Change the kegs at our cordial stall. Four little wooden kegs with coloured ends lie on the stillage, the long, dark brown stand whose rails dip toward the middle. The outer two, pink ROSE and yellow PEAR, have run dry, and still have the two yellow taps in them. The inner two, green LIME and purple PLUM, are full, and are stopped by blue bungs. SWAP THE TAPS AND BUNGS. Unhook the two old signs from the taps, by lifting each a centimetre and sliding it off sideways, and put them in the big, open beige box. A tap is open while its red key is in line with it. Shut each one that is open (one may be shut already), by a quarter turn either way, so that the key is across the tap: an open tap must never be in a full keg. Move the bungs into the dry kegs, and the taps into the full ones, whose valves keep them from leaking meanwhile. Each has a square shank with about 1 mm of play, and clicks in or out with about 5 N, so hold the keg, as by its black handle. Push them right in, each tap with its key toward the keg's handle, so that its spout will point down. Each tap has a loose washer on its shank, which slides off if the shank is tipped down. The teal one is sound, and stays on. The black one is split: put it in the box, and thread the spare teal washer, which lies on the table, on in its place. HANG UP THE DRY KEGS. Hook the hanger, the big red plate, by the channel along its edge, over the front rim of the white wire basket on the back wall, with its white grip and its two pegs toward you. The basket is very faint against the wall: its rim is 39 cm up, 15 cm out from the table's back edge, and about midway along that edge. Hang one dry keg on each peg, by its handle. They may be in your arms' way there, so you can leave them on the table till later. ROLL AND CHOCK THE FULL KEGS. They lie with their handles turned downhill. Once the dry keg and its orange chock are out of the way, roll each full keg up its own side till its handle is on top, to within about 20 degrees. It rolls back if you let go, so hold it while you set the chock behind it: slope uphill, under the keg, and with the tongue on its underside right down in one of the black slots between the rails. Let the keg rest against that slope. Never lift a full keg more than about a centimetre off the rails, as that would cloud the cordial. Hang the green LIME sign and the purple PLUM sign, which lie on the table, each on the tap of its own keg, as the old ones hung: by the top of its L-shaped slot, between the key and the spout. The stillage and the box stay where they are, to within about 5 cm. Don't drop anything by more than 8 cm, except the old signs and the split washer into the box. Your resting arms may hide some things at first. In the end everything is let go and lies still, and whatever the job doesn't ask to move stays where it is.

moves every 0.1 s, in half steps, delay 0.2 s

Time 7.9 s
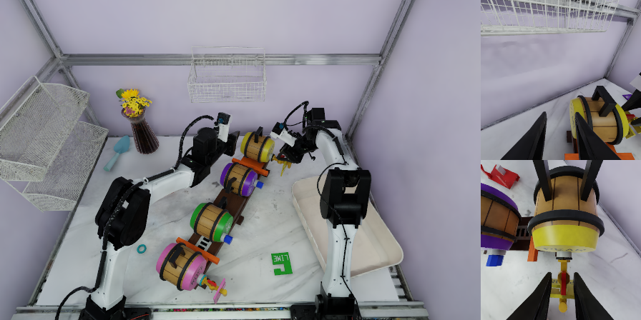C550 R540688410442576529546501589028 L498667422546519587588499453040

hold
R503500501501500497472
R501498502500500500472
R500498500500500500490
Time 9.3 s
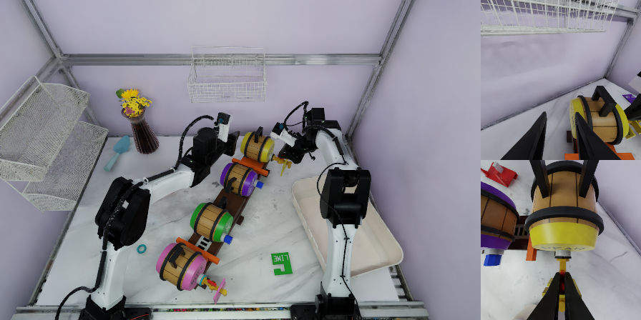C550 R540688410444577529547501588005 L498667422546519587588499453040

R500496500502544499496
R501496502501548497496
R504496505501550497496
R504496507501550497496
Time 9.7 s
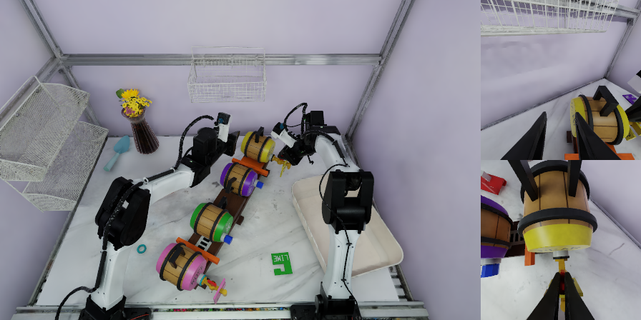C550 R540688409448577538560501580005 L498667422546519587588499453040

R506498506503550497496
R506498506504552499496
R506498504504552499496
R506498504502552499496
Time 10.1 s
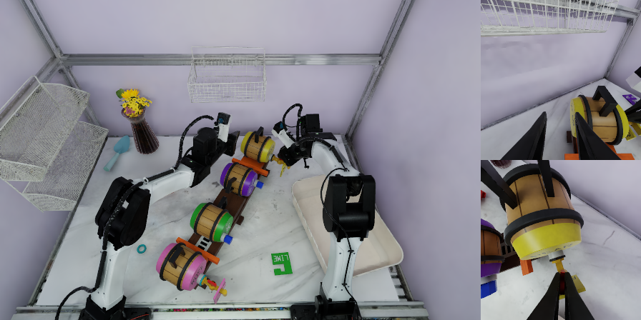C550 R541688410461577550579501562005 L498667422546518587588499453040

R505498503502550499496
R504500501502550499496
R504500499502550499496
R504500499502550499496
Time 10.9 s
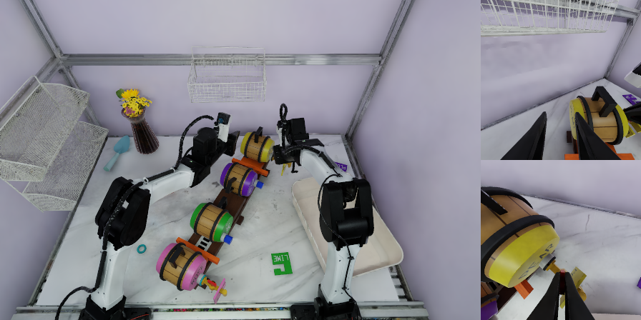C550 R541688411487578561598500521005 L498667422546518587588499453040

R504502494504548499495
R507502496502550499495
R508502498502550499495
R508502498502550499495
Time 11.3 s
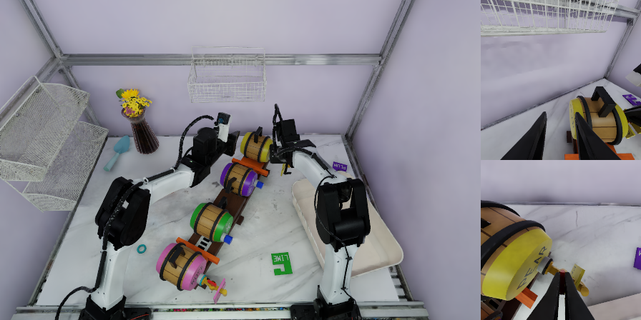C550 R541688411502577563600499498005 L498667422546518587588499453040

R505502496502550499495
R505502496502550499495
R505502496502550499495
R506502494502550499495
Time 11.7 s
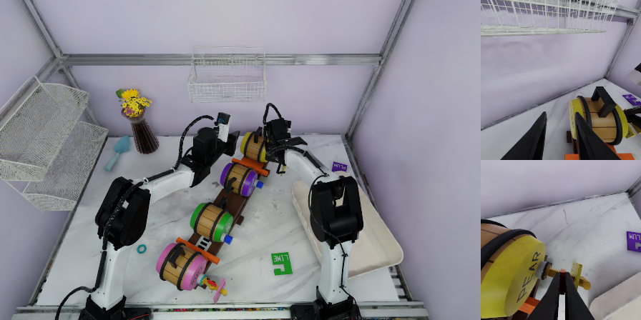C550 R542688411517577561597499474005 L498667422546518587588499453040

R506502494502548499495
R504502492502536499495
R504504492502522499495
R507504496504512499495
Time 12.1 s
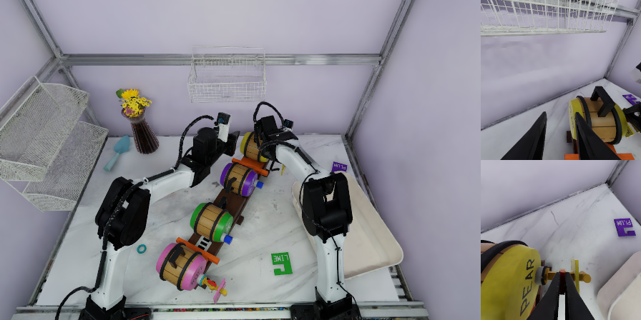C550 R542688411530578555588499453005 L498667422546518587588499453040

R508502498503508497495
R506502500503506497495
R506502500503504495495
R506502500503504495495
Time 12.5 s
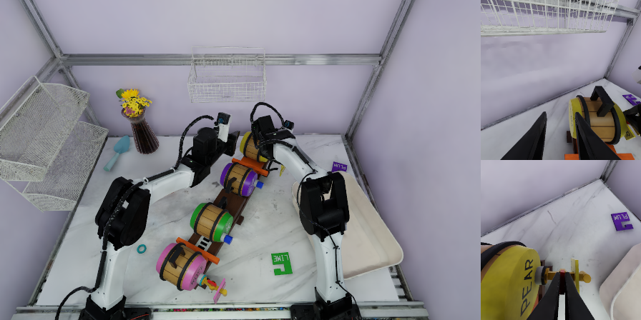C550 R542688410532578554586500448005 L498667422546518587588499453040

R506502500
R507502502
R507502502
R507502502
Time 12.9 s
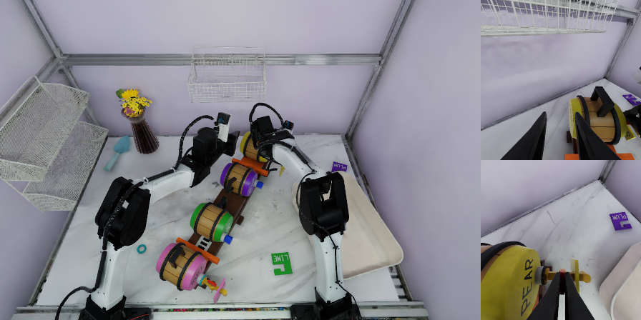C550 R541688410534577554585499448005 L498667422546518587588499453040

R507502502
R504502501
hold
R503502501500500500518
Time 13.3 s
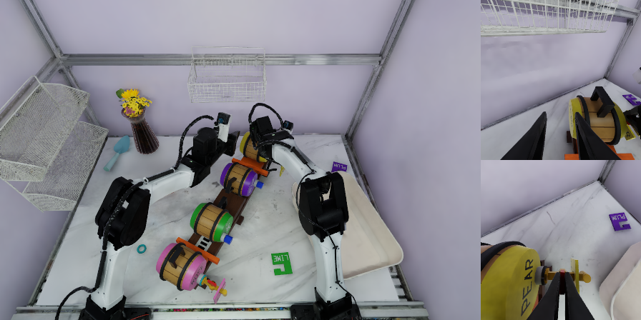C550 R541688410535577554585499447005 L498667422546518587588499453040

R503502501500500500518
R501502502500500500513
hold
R498496501
R498496501
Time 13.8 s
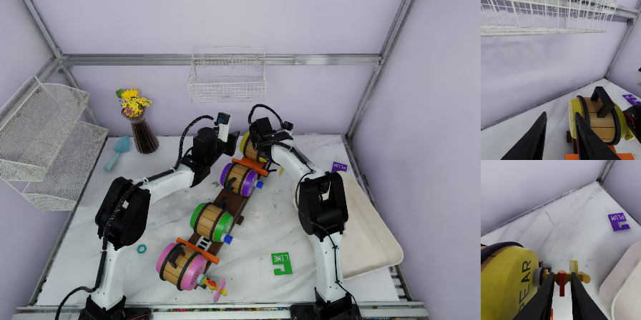C550 R542689410536576554585498447022 L498667422546518587588499453040

R498496501
R498496501
R498496501
R498496501
R498496501
R497496499
R498496501
R498496501
R500496500
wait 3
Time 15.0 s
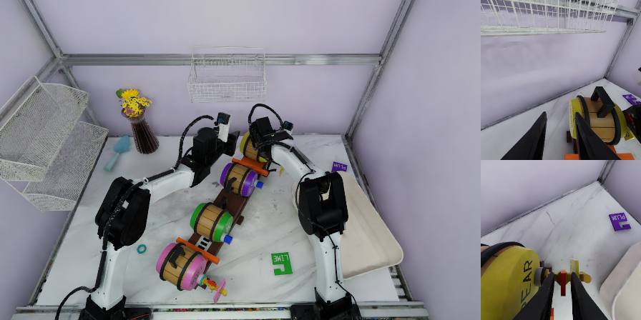C550 R541688410535577554585498447022 L498667422546518587588499453040

R500474487498496501500 L530470488493500504500
R501450477494494502500 L559440474487500506500
R520466483493490504500 L580438461482500508500
R537482492494486506500 L579468453478500511500
R543500496494486506500 L553524462472498518500
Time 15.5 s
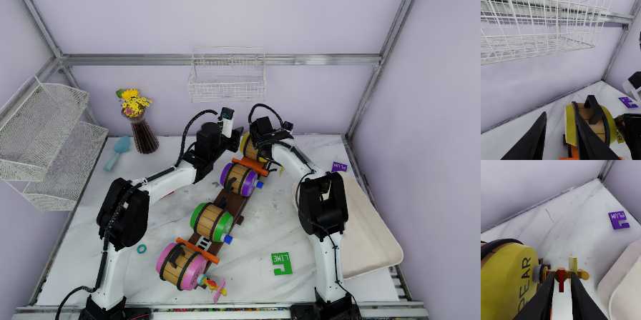C550 R542688409534578552585497448022 L504657421548518586588499452040

R528506497495490504500 L521578481471494520500
R511500496498492501500 L504604494475492519500
R495490497503492501500 L499610498478492516500
R491490497503494501500 L499600496483494512500
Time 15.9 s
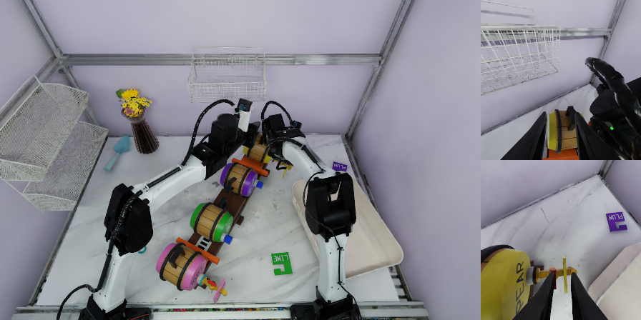C550 R549688409530581550587498451022 L515649414550521584586499449040

R491488497504496501500 L504586494485496511500
R491486497 L506572494488498508500
R495486497 L505560496492498507500
R496488499 L503558495492496507500
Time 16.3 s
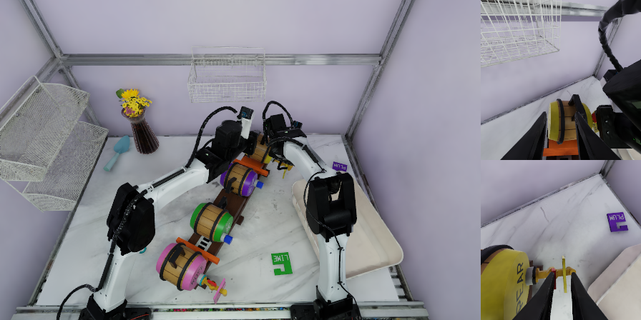C550 R549689409529582550588498452022 L515658413547528583587499451040

R494492500 L503558497491496505500
R496500499 L505556496493496504500
R496504499 L504554499493498504500
R499504498 L502550499493498504500
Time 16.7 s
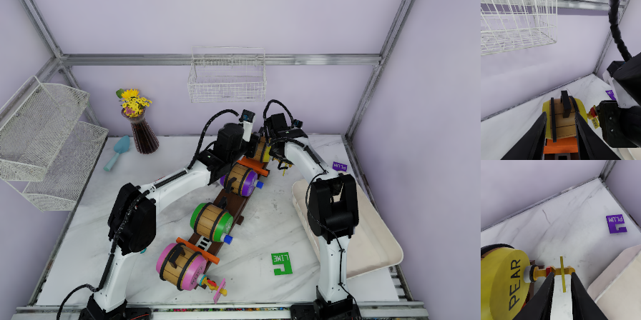C550 R548686409529581552588499452022 L515661413547530583587499451040

L500544500493498504500
L498540501495498504500
L498542501495498504500
L498540501493498504500
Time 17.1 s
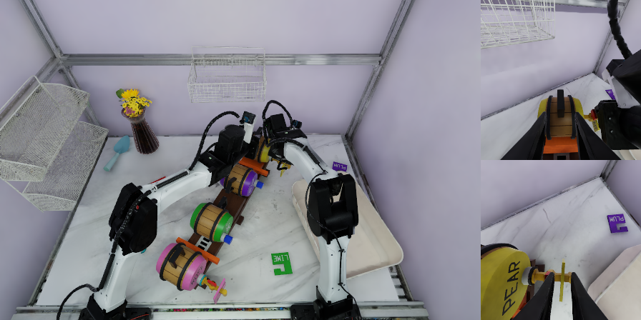C550 R548687409528581552588499453022 L516662412547530583587499451040

L498534501495498504500
L498522501
L498512501
hold
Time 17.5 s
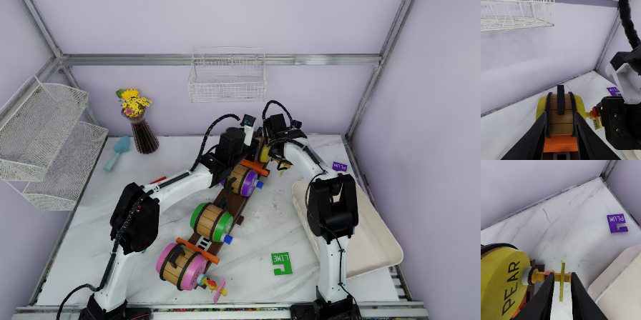C550 R548687409528581552588499453022 L516666412546532583587499451040

hold
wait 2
R503502501503506497494 L508500510
R503504501509514495494 L513504519500498500500
R506512506507512496494 L518504528
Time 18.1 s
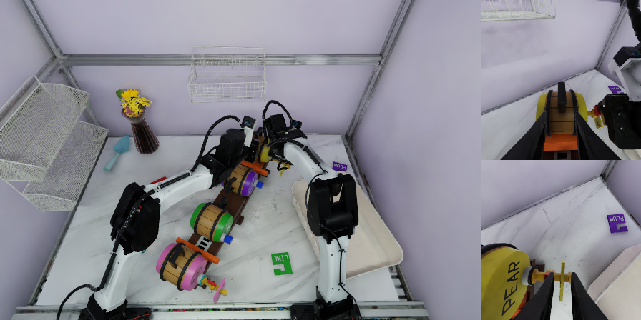C550 R548687409529581552588499453019 L516668413545533583588500452040

R508516510506510498500 L516498529
R511512513506508498500 L509494520
R513516513504506499500 L506492517498496501500
R512522511 L503494516
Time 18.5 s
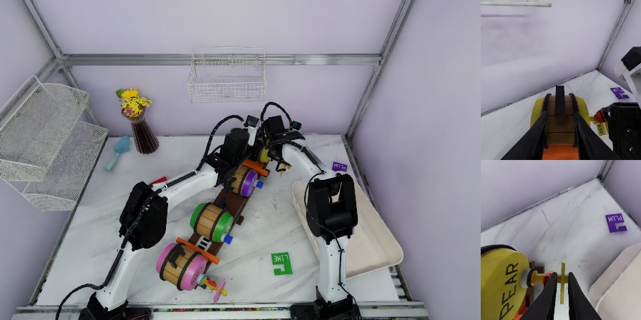C550 R548687409531579553587500450014 L519670417545532583588500452040

R512522511 L504496518
R512522511 L502502514
R514528512 L501502508
R516534511 L497500505
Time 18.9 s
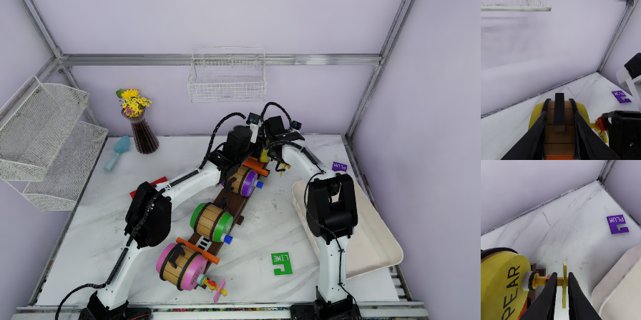C550 R548688410531578554587501450014 L520669419544532584589499454040

R516534510495504497500 L495494504
R513534508495504497500 L495490504
R511534507495502497500 L495490504
R511530507495502497500 L495492504
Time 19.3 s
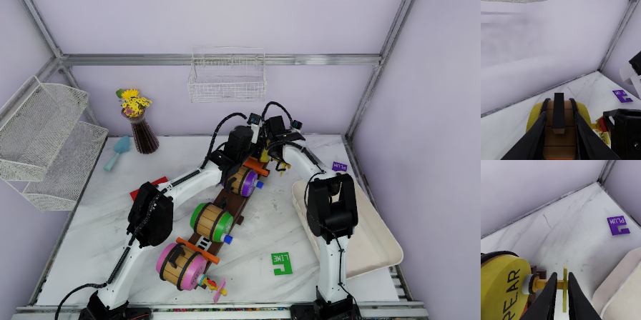C550 R548688411531578555586502449014 L521670420544533584589499454040

R510530505495502497500 L495492504
R512530504495502497500 L494498502
R509526503495502497500 L496502501
R503520501
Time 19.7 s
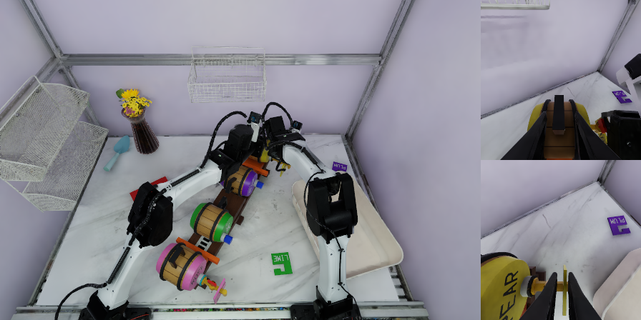C550 R549689411532578555586501449014 L521669420544533584589499454040

R496512501
R494506500
R496502499
R496498501
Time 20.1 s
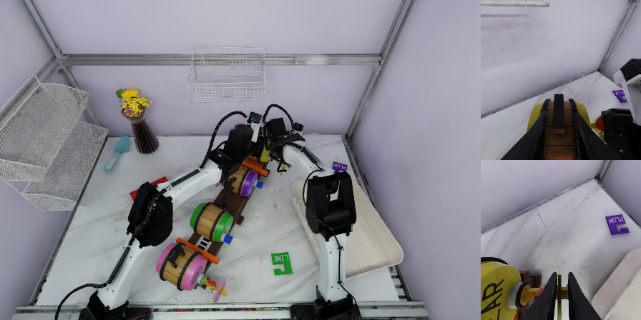C550 R551692412533578553585499448014 L521670420544533583589500454040

hold
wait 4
R498498501501500502486 L500500500500500500460
R498498501501500502486 L500500500500500500460
L500500500500500500484
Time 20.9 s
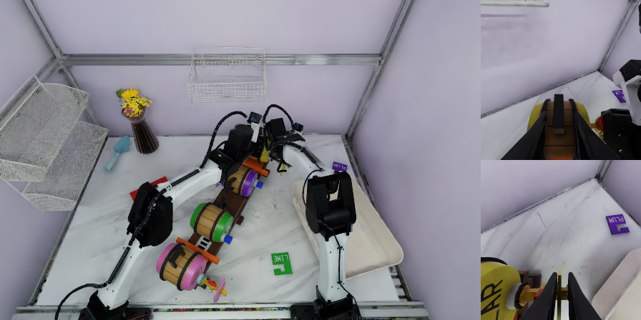C550 R551692412533578553585499448009 L520670420544533584589500454028

R502496499 L502498499500500500487
R503496501 L502500499500500500487
R503496501 L502498499502500499487
R502496499
R502496499
R502496499
R503496501
R503496501
R503496501
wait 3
R503492501
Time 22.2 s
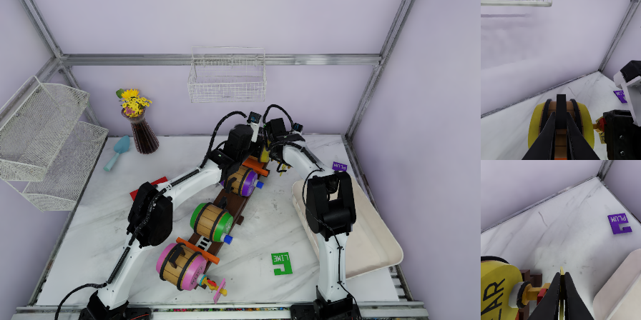C550 R550692412532579553586500448004 L520670420543533584589500454014

R503486501
R503482501
R502482499
R503490497
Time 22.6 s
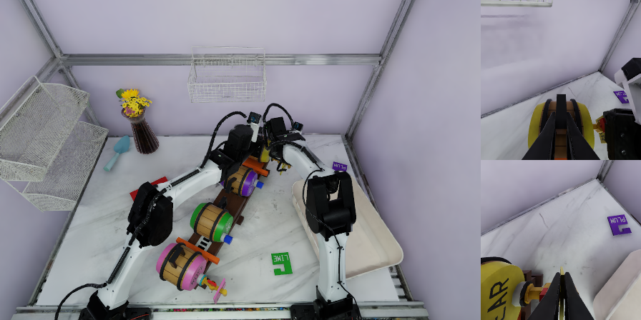C550 R550691412532578554586500448004 L520670420543533584589500454014

R503498495
R502502493
R503502495
R503502497
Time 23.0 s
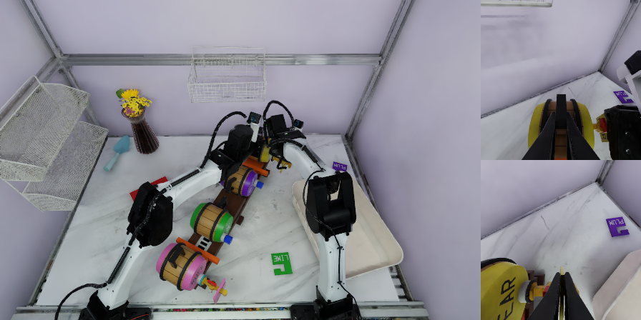C550 R550689413532578554586501448004 L520670420543533584589500454014

hold
hold
hold
hold
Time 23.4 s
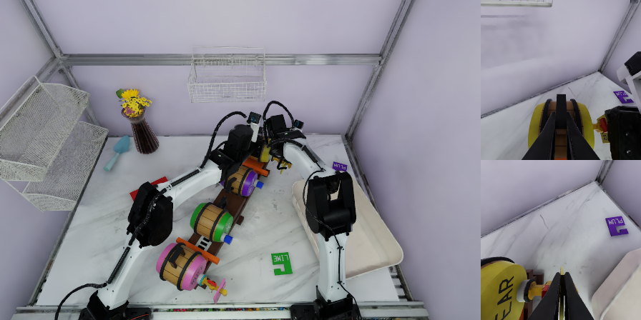C550 R550689412532578553586500448004 L520670420543533584589500454014

hold
R502500506
R505500509
R506500513
R509504514
R515504520
R519504527
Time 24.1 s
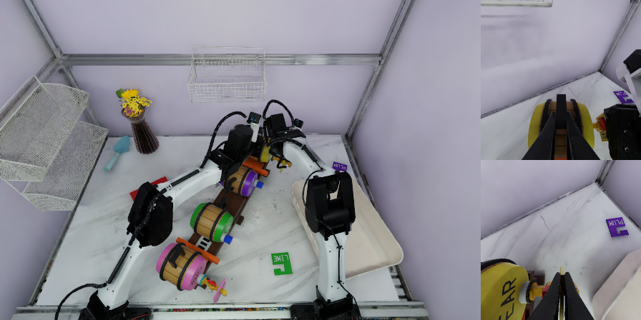C550 R550688413532578553586500448004 L520670420543533584589500454014

R520502529
R519502525
R515504520
R508506512
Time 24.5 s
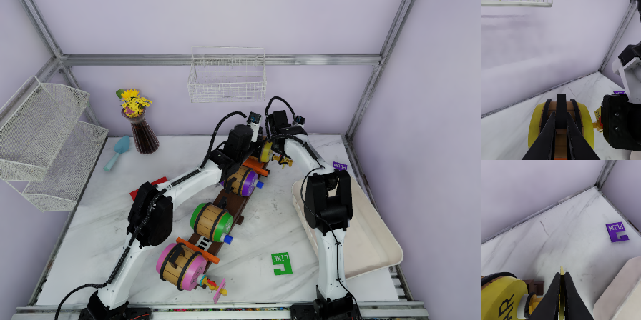C550 R553688418534577554585500447004 L520670420543533584589500454014

R506506511
R504508513
R506506517
R508506518
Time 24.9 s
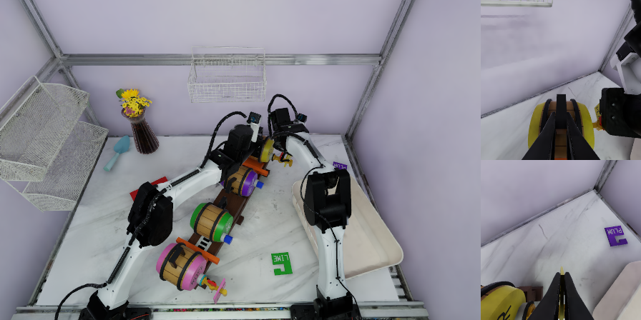C550 R555688420534577553585499447004 L520670420543533584589500454014

R506508513
R504510505497496503496
R500512500495496504496
R497512499495496504496
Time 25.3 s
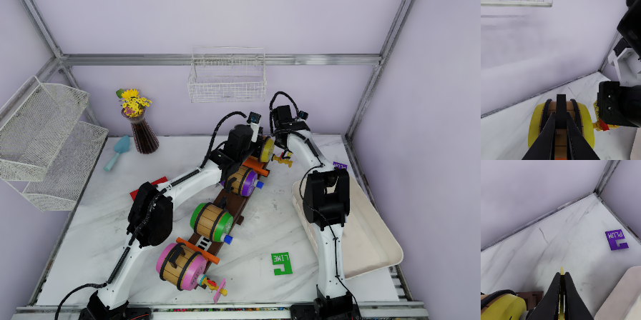C550 R556687422534577554585499447004 L520670420543533584589500454014

R498510501497496503496
R498510501
R498508501
R498508501
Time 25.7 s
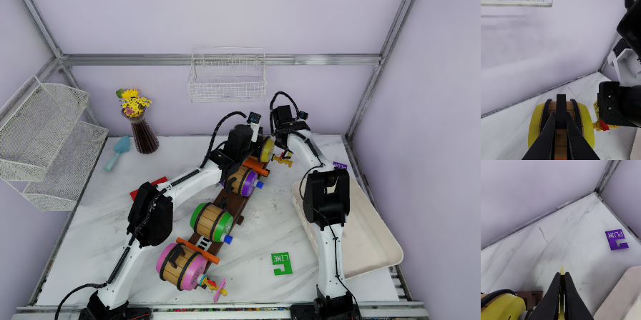C550 R556687422534578553585499448004 L520670420543533584589500454014

R498508501
R498506501
R500506500
R500506500
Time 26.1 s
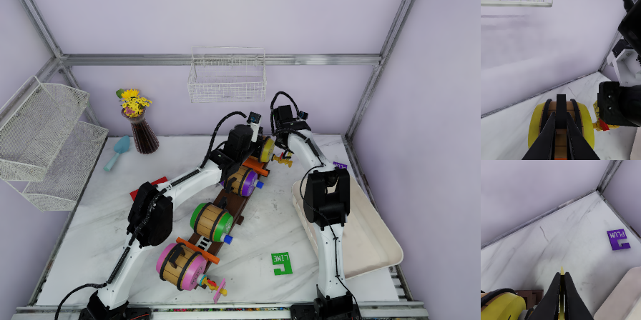C550 R556688422532578553586500449004 L520670420543533584589500454014

R502506499
hold
hold
hold
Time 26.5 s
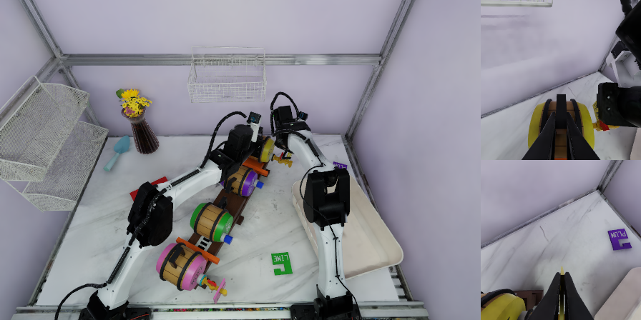C550 R556689422532578553586500449004 L520670420543533584589500454014

hold
L500500500500500500539
L500500500500500500539
L500500500500500500528
hold
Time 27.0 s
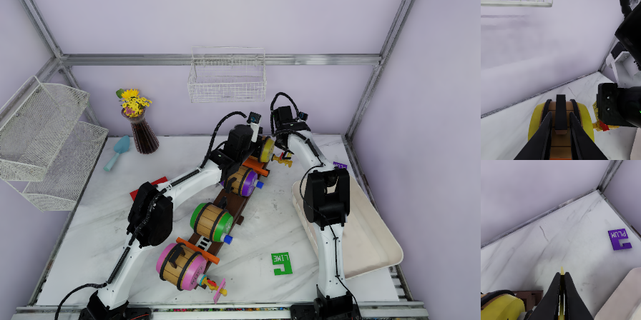C550 R556689422532578553586500449004 L520670420543533584589500454038

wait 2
R512476498 L488492477
R524454496 L476484453
R529426493499498498496 L462472430490496495516
R526400489499498498496 L460446423486492488516
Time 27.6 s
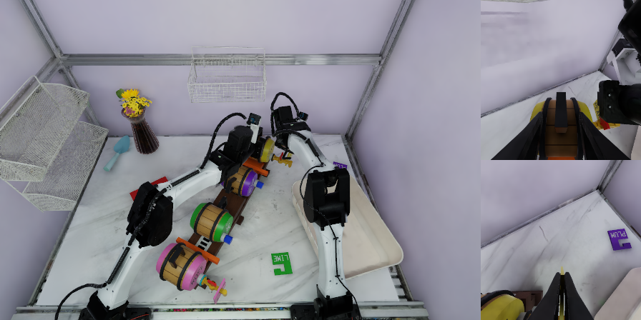C550 R557688422533579552586499448004 L518673418543535583589500454052

R513416487 L474438439489492485508
R506422479494494496496 L472448440482488483500
R505436469489492493496 L466470435469484483500
R505454471487494494496 L469494445469486489500
